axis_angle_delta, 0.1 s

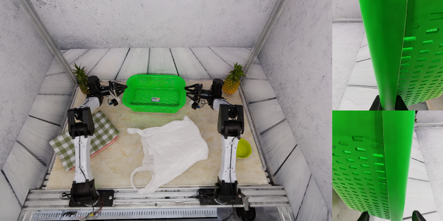R 569 -180 104, 33 94 -10, 6 9 99, 50. L 603 197 102, 23 -97 -4, -1 4 -100, 12. Camera -109 -49 923, 55 0 -83, -1 -100 0

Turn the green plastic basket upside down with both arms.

right position: 0.2 0.5 0.3; rotation: 0.52 -0.79 0.33 0.3; gripper: 5.0
left rotation: -0.23 0.97 0.03 0.1; gripper: 0.7
